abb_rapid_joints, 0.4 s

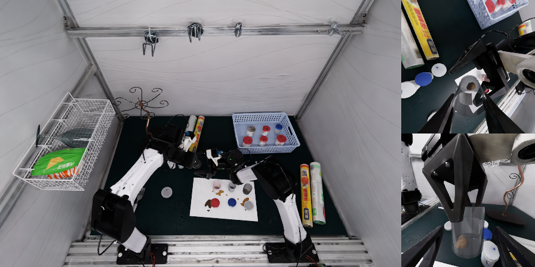R joints 32 131 64 78 -61 6, 342 86 138, -6 99 10, 100 6 6, 86. L joints -21 93 80 -51 24 1, 337 103 174, 22 -53 -82, -51 -78 36, 48. Camera -83 62 905, 62 0 -78, -1 -100 -1
T_ROB_R: MoveAbsJ [32.0,131.5,64.4,78.2,-60.9,6.0], vmax, fine, tool0;
T_ROB_R: g_MoveTo 85.7;
T_ROB_L: MoveAbsJ [-21.4,92.5,79.9,-50.8,24.1,0.9], vmax, fine, tool0;
T_ROB_L: g_MoveTo 48.5;

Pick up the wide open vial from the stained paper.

T_ROB_R: MoveAbsJ [32.0,132.0,64.5,79.7,-60.8,7.0], vmax, fine, tool0;
T_ROB_R: g_MoveTo 45.9;
T_ROB_L: g_MoveTo 37.4;
